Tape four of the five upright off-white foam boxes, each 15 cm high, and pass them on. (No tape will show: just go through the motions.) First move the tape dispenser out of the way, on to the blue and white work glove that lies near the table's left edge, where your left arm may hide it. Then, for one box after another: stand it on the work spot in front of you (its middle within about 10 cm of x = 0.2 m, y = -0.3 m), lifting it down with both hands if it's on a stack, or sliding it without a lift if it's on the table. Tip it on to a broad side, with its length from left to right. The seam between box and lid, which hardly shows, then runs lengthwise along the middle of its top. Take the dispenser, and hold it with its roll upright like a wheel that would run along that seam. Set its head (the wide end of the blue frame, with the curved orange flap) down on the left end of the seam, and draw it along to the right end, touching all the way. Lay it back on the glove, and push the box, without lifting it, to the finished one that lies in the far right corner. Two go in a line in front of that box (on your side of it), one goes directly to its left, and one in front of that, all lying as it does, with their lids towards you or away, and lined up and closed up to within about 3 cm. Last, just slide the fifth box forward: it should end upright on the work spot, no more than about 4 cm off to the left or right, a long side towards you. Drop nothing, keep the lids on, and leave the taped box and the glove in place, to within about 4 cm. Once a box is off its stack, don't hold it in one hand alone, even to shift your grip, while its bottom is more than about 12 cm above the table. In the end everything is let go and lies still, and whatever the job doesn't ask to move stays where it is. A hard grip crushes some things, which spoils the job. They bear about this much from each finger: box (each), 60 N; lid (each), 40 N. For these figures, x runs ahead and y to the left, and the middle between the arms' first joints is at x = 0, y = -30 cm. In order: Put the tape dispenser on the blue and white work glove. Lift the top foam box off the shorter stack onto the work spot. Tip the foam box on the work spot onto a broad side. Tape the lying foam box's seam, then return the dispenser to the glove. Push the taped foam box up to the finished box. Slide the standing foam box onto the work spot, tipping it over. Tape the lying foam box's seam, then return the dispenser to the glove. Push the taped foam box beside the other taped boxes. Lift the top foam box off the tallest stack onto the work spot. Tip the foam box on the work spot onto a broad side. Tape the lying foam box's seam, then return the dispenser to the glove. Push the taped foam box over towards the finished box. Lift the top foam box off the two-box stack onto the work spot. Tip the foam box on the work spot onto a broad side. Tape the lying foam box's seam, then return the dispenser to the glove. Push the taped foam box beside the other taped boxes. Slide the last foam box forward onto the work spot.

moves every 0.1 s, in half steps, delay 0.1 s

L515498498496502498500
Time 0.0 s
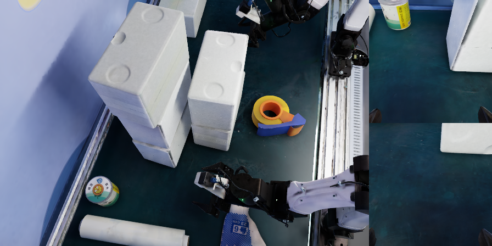C564 R534707442419558511516504599096 L493701297416545529531496595097

L531498497491504494500
L579492502484514489495
L618488511476522484495
L658500533470534479486
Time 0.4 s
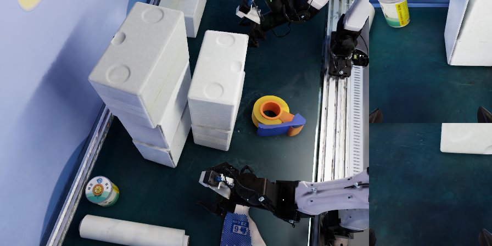C564 R534707442419558511516504599096 L499699297417547530534499594094

L676520547466542472488
L685544561459550462481
L684556563454552453487
L671544569446554444485
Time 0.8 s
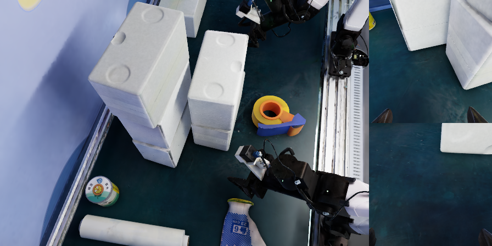C564 R534707442419558511516504599096 L524693310429554545557507581072

L653510574441552445492
L625480586439546449495
L611482593433540450500
L597502597428532453500
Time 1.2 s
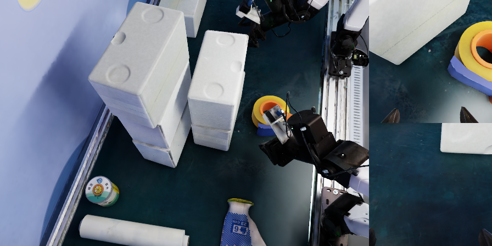C564 R534707442419558511516504599096 L547692329463580548585508553060

L586518599427526459500
L571526590434518466500
L560538580439514470500
L546540551446508475500
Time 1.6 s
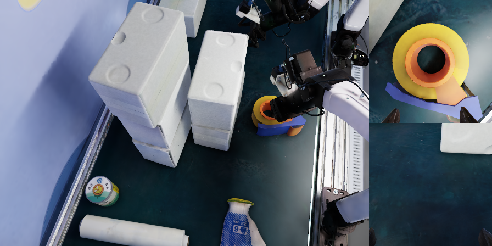C564 R534707442419558511516504599096 L559694353487596523594505534060

L537536533455504477500
L527522505465502482500
L519510493474500485500
L516502480479500489500
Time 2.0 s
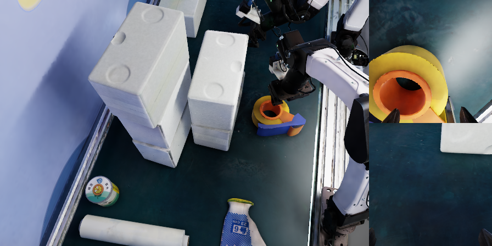C564 R534707442419558511516504599096 L562700364495600506596503529060

L515498479485498491500
L513500480487498494500
L512502481490498495500
L510502482490498495500
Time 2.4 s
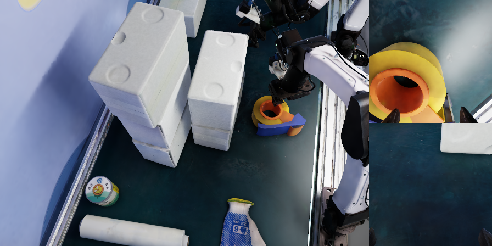C564 R534707442419558511516504599096 L563700363497600503596502529060

L511502484490500495500
L509502485491500496500
L506500491493500497500
L504500495
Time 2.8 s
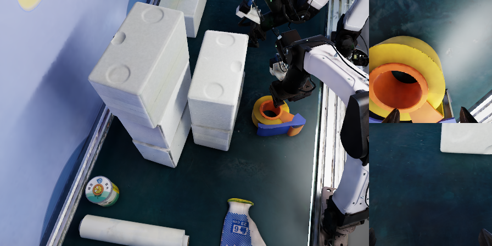C564 R534707442419558511516504599096 L564700361499600499596501530060

hold
hold
hold
hold
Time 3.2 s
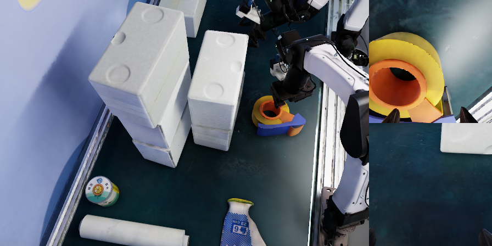C564 R534707442419558511516504599096 L564700361500600498595501530060

L498516508
L496534517
L496556517
L496570517
L498568508
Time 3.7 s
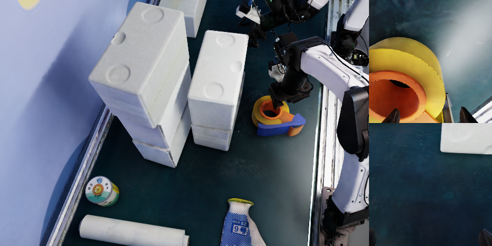C564 R534707442419558511516504599096 L564705362500600497595501530060

L499564506
L500544507
L498526508506500501500
L499514506
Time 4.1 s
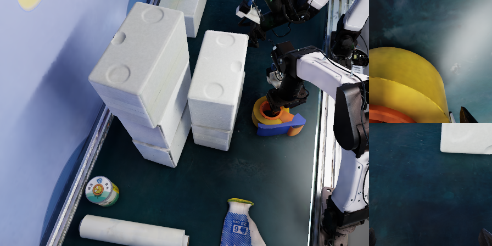C564 R534707442419558511516504599096 L564713362500600497596501530060

L498510501
L501510497
L500510496
L500508496
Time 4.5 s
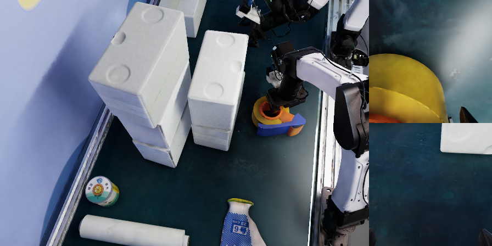C564 R534707442419558511516504599096 L564714363500600498596501530060

hold
hold
hold
hold
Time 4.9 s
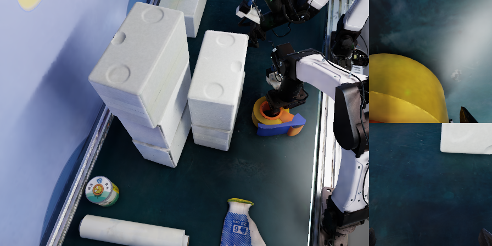C564 R534707442419558511516504599096 L564715363500600498596501530060

hold
hold
L502498499500500500460
L502498499500500500460
L500498500500500500478
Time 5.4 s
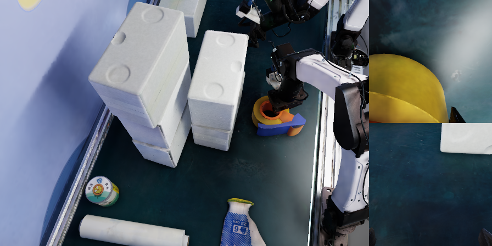C564 R534707442419558511516504599096 L564715363500600499595501530039

L499498498498500501485
L499498498498500501485
L499498498498500501485
L500462500501500502490
L499426503504500502490
L501418497503502501490
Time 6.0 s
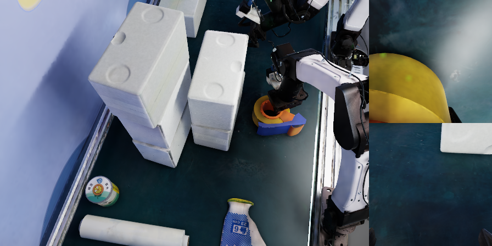C564 R534707442419558511516504599096 L564715363500600498595500530036

L501416497506504501490
L504418462506510498490
L508420426502518496490
L502414380504524495490
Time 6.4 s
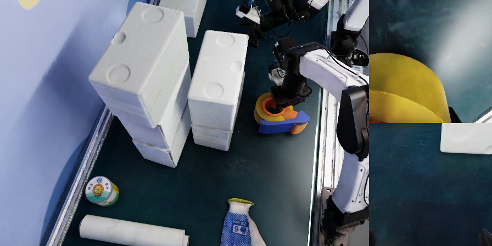C564 R534707442419558511516504599096 L565707360501600498596500528036

L492412349504526495490
L476420331506524498490
L469430328509522504490
L461450329508514509490
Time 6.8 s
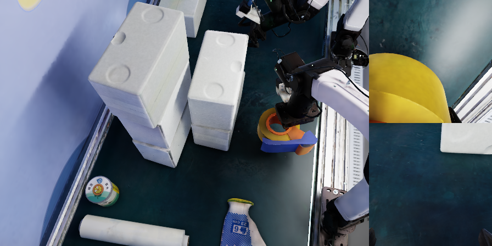C564 R534707442419558511516504599096 L563695337503600500598498521036

L453464328509506514490
L434480336503494517490
L421488342498486520490
L404498352491478515490
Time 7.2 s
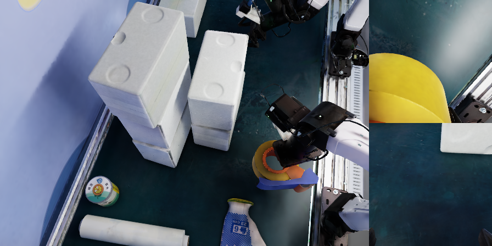C564 R534707442419558511516504599096 L554690308498600505596501528036

L394504359488476510490
L395516370489482502490
L398526383493490497490
L408534411499502498490
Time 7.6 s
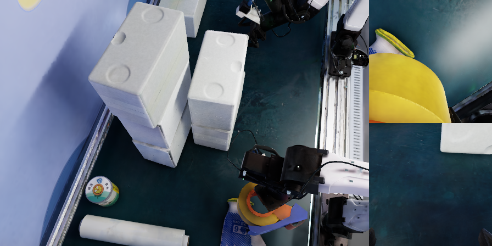C564 R534707442419558511516504599096 L540693284499600498587501550036

L418536434504510502490
L438540461504514507490
L452544480504514510490
L466540495503512512490
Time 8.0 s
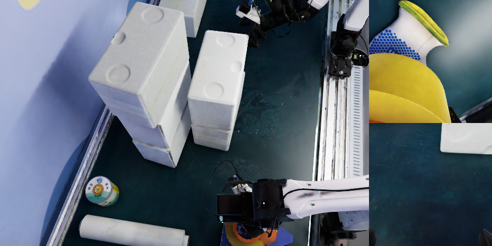C564 R534707442419558511516504599096 L532702272505600498586496552036

L478540499504508510490
L481524500503506508490
L479510501504504510490
L479502501503504508490
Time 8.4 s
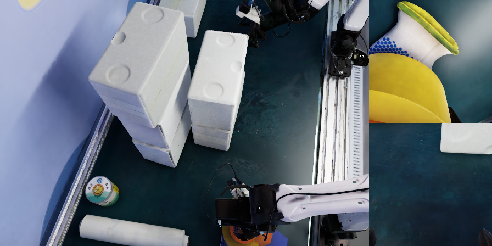C564 R534707442419558511516504599096 L531708272504600498587497549036

L484500501503502508490
L488498500
L490498499
L491498501
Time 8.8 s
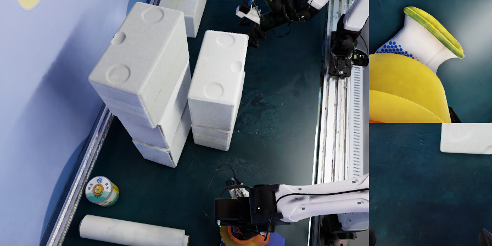C564 R534707442419558511516504599096 L529708272502600499588499548036

L494498502
L497498502
hold
hold
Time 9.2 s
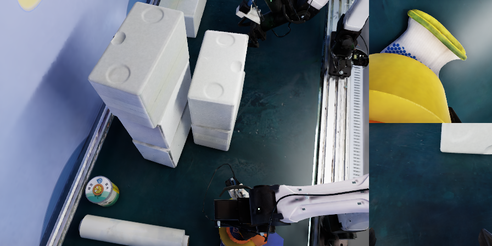C564 R534707442419558511516504599096 L529708272501600499588500548036

hold
L500508500
L500520500
L500528500
L500530500
L496522500
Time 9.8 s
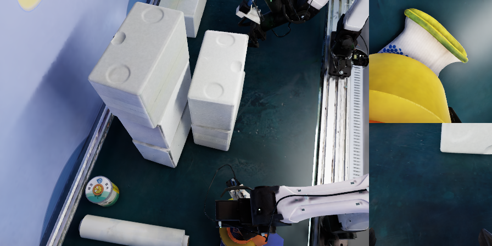C564 R534707442419558511516504599096 L529710272500600500588500548036

L496514500
L496508500499500498525
L497508499499500498525
L500508500501500497518
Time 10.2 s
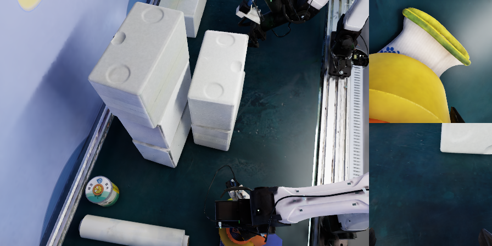C564 R534707442419558511516504599096 L529712272499600500588501548050

L500508500
L503506501
hold
L500480500
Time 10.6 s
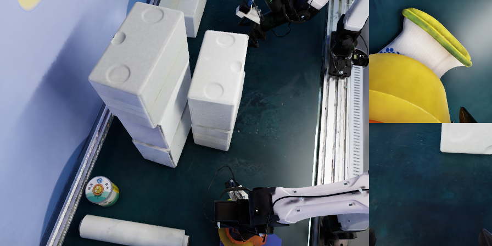C564 R534707442419558511516504599096 L529713272500600500588500548059

L500460500
R499498498 L499426503
R499496498 L502400503
R490468485490492499500 L502390522514492500500
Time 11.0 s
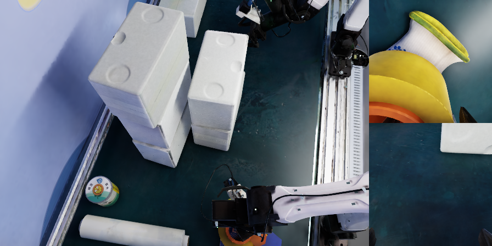C564 R534707442419558511516504599096 L527707272500600500588500548059

R485440472481486500500 L505394542528486499500
R474388448467476500500 L506384574549476495500
R469352425454466498500 L503368598565468494500
R481342410444460490500 L499348612577462494507
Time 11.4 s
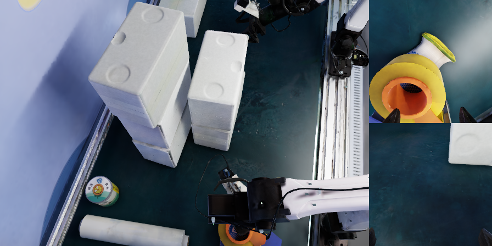C564 R531696439418557502510511599096 L523691278496599512585497552059

R496350401439458482500 L499340619583460493507
R514364394436456474500 L504336618587462488517
R523364393435456472500 L504332616589466484513
R526368391437456471500 L499336614587470481518
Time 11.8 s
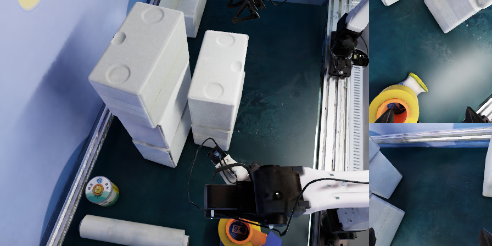C564 R524666429419552474492533594096 L519667293488588546576479561075

R525376390440456469500 L494344610588476478512
R524404381445456466500 L485368611578484474512
R521420376453456466500 L478386611571490474506
R518452378461460465500 L469418609557498474500
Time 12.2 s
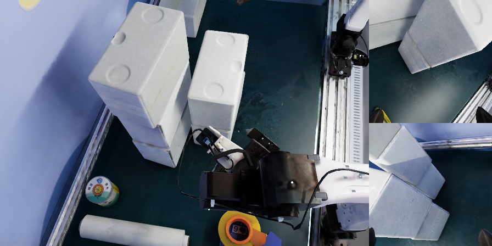C564 R524643415430548447477554581096 L516646308486567573567452557094

R513474385471464466500 L461440603547500477500
R509498402482472471500 L461464588534502483500
R506508416487478475500 L464478577527502490500
R505516433491484482500 L474486564518502495500
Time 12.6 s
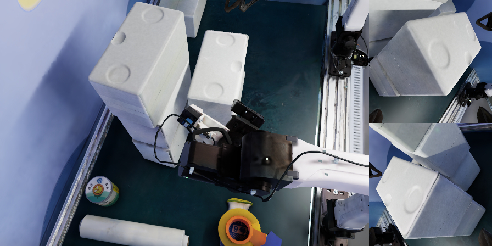C564 R523638398446549431471566570096 L511641322494553584559434546095

R501516442493488488500 L483494556514500500500
R498518452495494492500 L492504548512500500500
R494522457497496495500 L499514543509500499500
R488532463 L504508540508500505500
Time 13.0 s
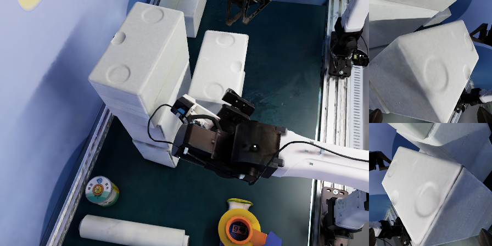C564 R524640389453550427471569566096 L509644330496550587557430543095

R486532466 L506502539507500507500
R486526471 L507494533506498510500
R486520474 L505488527506498513500
R488512481 L502484518504496514500
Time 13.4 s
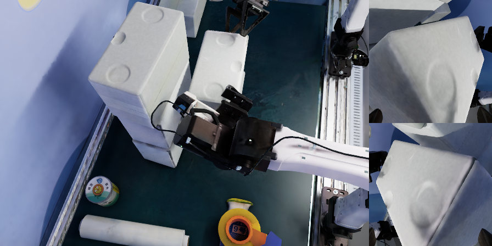C564 R523645384455551427472570566096 L510649336498549587555428542095

R491506486 L500480512504498514500
R495504492 L500480507505498511500
R496504493 L500478504504498510500
R498502494 L504480502504498510500
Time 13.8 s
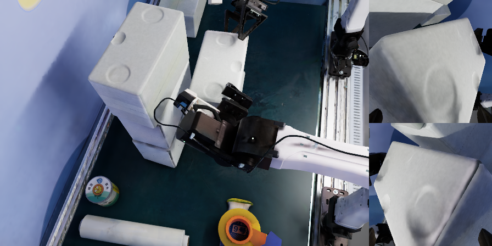C564 R522646383454550427472570566096 L510649338497548587556428542095

R498502494 L505480504504500510500
R500502493 L505480504504500510500
R498504494 L504480502503500508500
R500504496 L503488501
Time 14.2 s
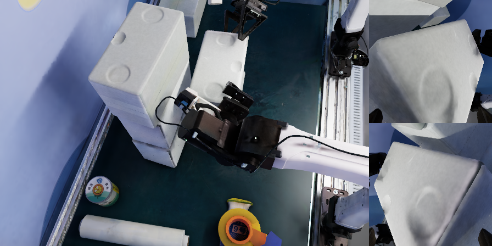C564 R521646382454550427471570566096 L510648338495547588557429541095

hold
hold
hold
hold
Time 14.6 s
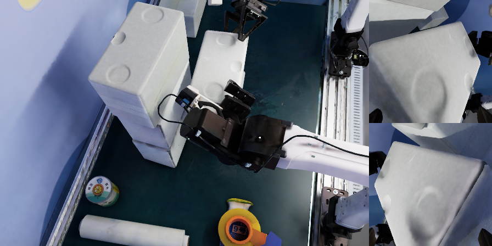C564 R521646382454550427471570566096 L510646338494547588559430541095

R498500494 L505500504
R500498488502498496500 L507498507501500497500
R500498488 L507496507
R499496491 L505494504
R503488493499498498500 L507492503502500499500
R505482492 L508492505503502498500
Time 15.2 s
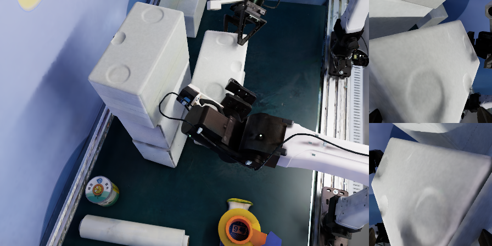C564 R521648380456552427472570566096 L511646339495547588558429541095

R515468467490484504500 L526480519512512497500
R523454443482474509500 L545470533519524497500
R524444440481470514500 L547460537523526499500
R524432437478468518500 L550452537524528501500
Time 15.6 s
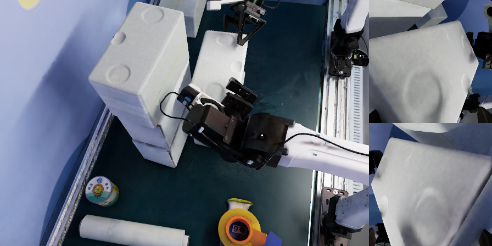C564 R521648380456552427473570566096 L511646339495546588557429541095

R526412436478468526500 L552432538529530508500
R527388434478468533500 L554412537531532516500
R550372433480468536500 L577396532533532519500
R572356431481470541500 L597380526534530524500
